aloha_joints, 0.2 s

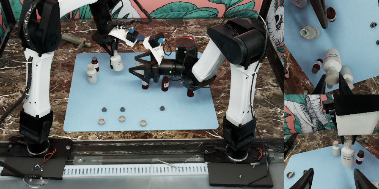R joints 33 101 30 63 -43 -2, 267 17 133, 22 97 -12, 97 -23 -8, 68. L joints -26 111 101 -75 10 85, 330 100 143, -2 -20 -98, -92 39 -6, 22. Camera -576 -33 862, 69 2 -72, 3 -100 0
[-0.459, 1.940, 1.767, -1.313, 0.180, 1.488, 0.24, 0.582, 1.762, 0.516, 1.093, -0.753, -0.026, 0.74]

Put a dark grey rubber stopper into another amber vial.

[-0.491, 2.058, 1.821, -1.330, 0.013, 1.080, 0.00, 0.601, 1.521, 0.532, 0.475, -0.625, -0.086, 0.60]
